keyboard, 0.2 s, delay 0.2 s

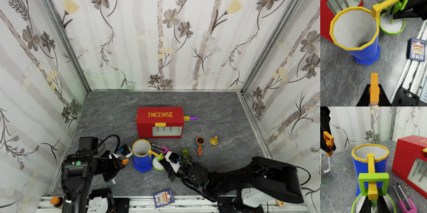R 15 742 285, -84 15 53, 53 0 85, 10. L -155 713 253, 53 79 31, 49 2 -87, 13. Camera 891, 1 77 63, 100 -1 0

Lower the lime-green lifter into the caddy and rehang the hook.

R> w1 x5 L> x13
